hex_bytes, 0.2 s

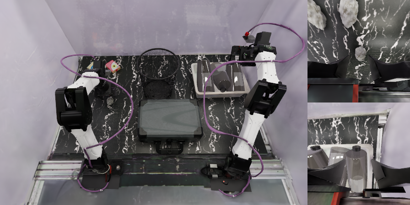R 472 726 687, -9 75 66, 99 11 1, 91. L -287 813 515, -3 96 28, 100 2 6, 67. Camera 855, -2 86 51, 100 2 0

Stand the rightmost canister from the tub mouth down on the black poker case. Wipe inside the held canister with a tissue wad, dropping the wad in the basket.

7F780C8507F67F08060128038098047ED80381646D
